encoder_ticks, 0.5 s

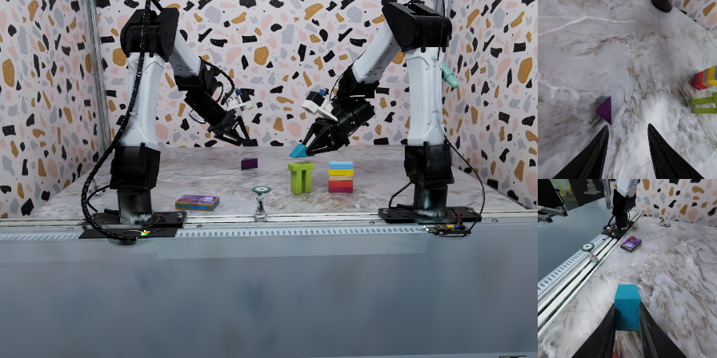R joints 21 100 58 -56 -62 -97, 201 -72 110, -37 80 -47, 91 41 -1, 28. L joints -15 111 78 -33 39 32, 395 93 95, 14 -69 -71, -85 -46 28, 50. Camera -866 68 347, 96 -4 -28, -4 -100 0
2285,3191,2711,1416,1340,943,28,1880,3316,2941,1669,2488,2412,50

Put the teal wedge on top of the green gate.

2283,3192,2715,1412,1341,940,18,1881,3314,2863,1840,2413,2424,50
